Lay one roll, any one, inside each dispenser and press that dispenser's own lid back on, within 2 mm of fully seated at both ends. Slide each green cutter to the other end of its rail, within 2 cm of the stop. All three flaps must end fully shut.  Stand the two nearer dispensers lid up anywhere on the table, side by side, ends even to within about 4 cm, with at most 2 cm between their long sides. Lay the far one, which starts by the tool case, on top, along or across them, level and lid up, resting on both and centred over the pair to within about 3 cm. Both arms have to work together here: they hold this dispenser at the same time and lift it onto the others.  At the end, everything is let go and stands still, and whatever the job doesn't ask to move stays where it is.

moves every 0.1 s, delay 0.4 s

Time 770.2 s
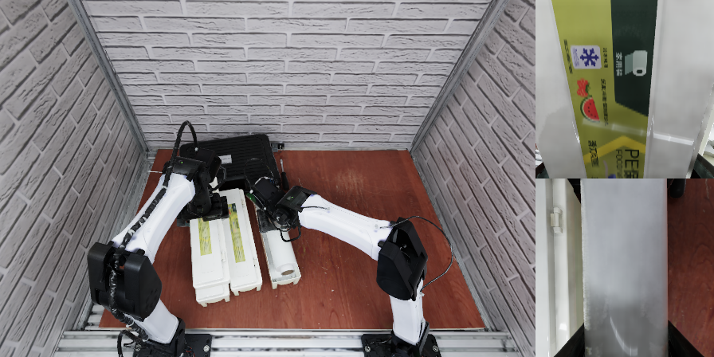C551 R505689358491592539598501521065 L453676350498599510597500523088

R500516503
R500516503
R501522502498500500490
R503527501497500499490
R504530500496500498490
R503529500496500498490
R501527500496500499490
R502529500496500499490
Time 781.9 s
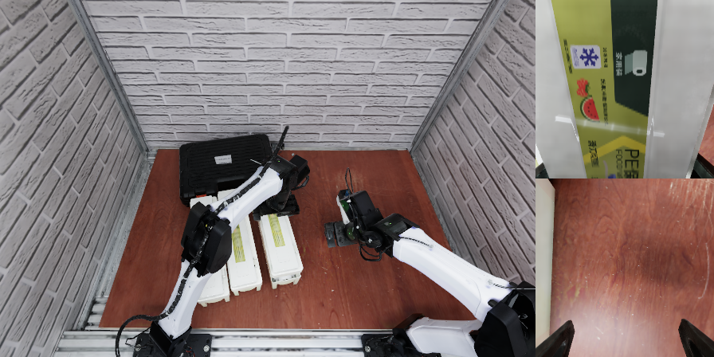C551 R556687349490588547598501521097 L502692363491599509597507522088

L499511498
L498511497
L497510495498500503490
L497506496498500503490
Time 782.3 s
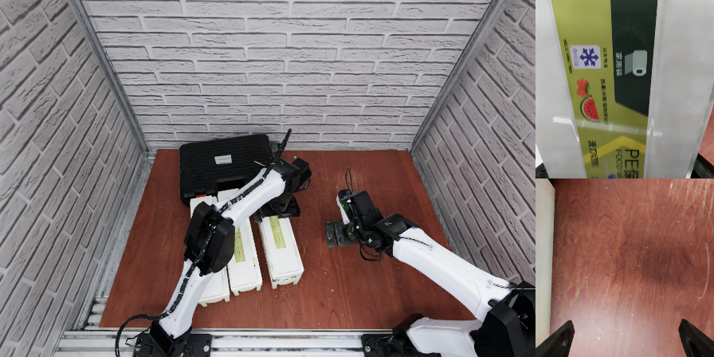C551 R556687349490588547598501521097 L503694363491599509597507522088

L497505496498500503490
L497505496
L497504496
L497503496
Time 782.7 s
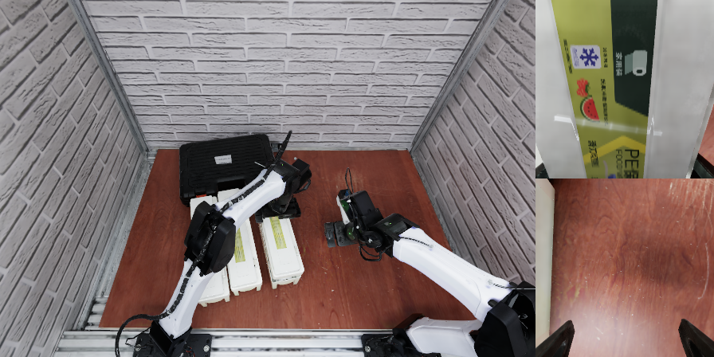C551 R556687349490588547598500520097 L503695363491599509597507522088

L497502496
L498501497
L498501498
L499501498
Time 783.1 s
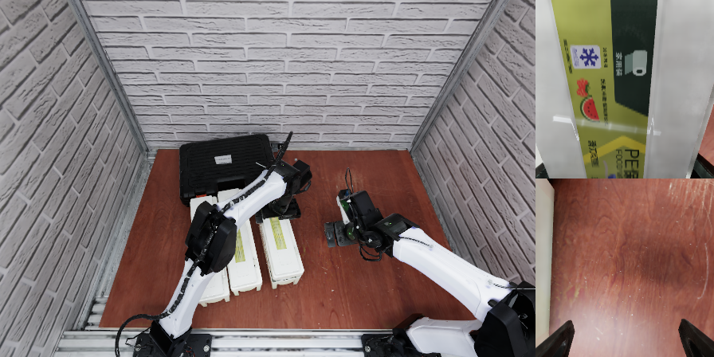C551 R556687349490588547598500520097 L503696363489599508597509522088

hold
hold
L500503500
L499504500
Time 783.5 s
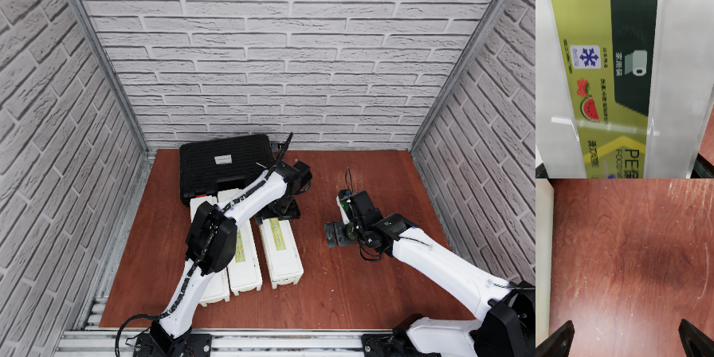C551 R556687349490588547598500520097 L503696362488599508597510522088

L499506500
L499508500
L500508501
L501507502
L502506503
L502506503502500498490
L502505504502500496490
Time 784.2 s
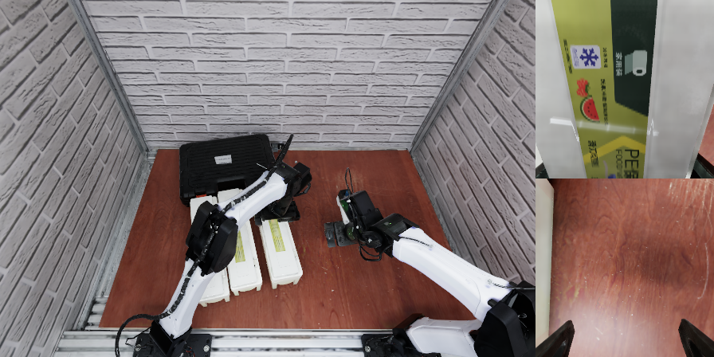C551 R556687349490588547598500520097 L502698362487599506597511522088

L502504504502499495490
L501502503502500493490
L502503501502500491490
L501505500501500490490
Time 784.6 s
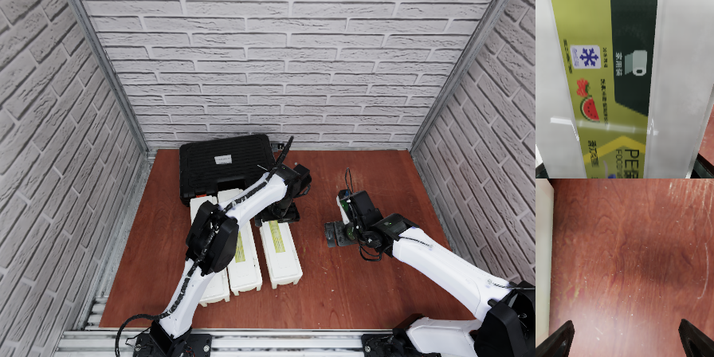C551 R556687349490588547598500520097 L502700362487599507597511522088

L501508499500500491490
L499513496498500495490
L496518493495500498490
L493530487491500502490
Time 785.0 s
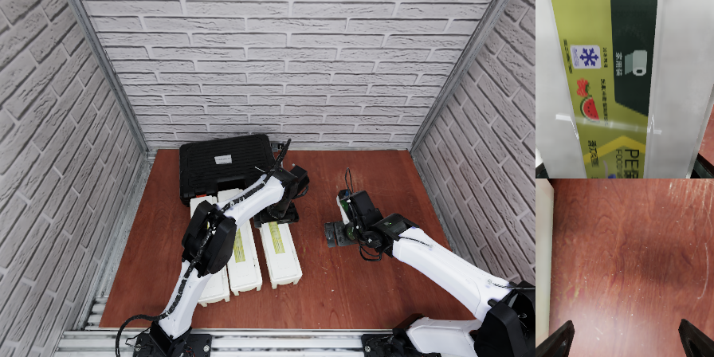C551 R556687349490588547598500520097 L502701362493599509597505522088

L490541482487500505490
L486551477484500507490
L483560472481500510490
L482559472482500510490
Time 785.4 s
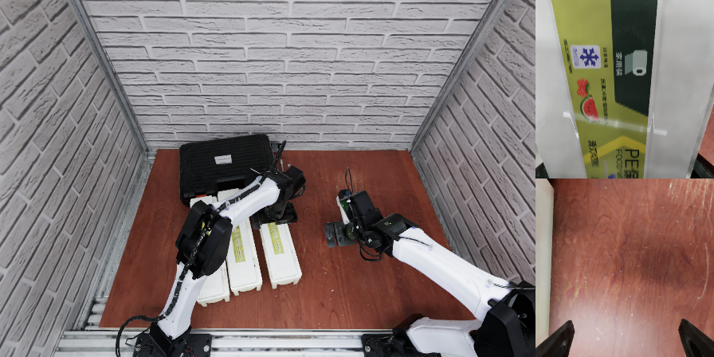C551 R556687349490588547598500520097 L502702362496599510598502522088

L483559472482500510490
L483557474482500510490
L483557474482500510490
L486546480486500508490
L490535484490500505490
L493524489493500503490
L496513494497500501490
L498506497499500500490
L499500500500500498490
hold
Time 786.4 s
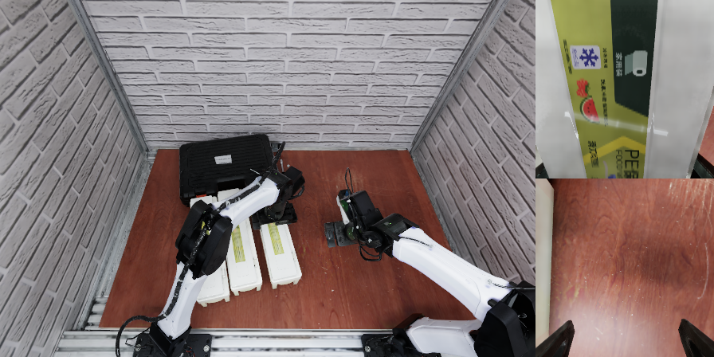C551 R556687349490588547598500520097 L502703362497600509598501522088

hold
hold
hold
hold
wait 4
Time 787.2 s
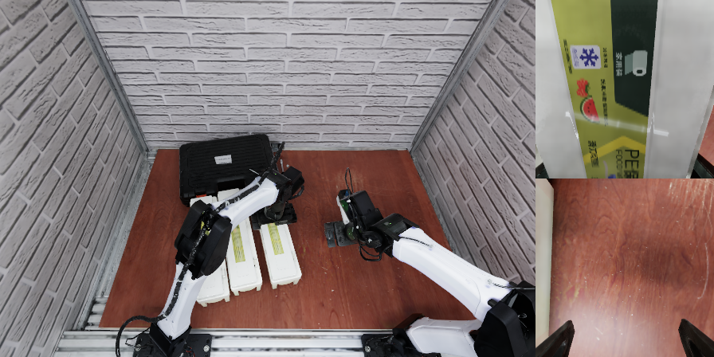C551 R556687349490588547598500520097 L502703362498600510598500522088

hold
L500501499499500500514
L499501499499500501508
L498493499499500501505
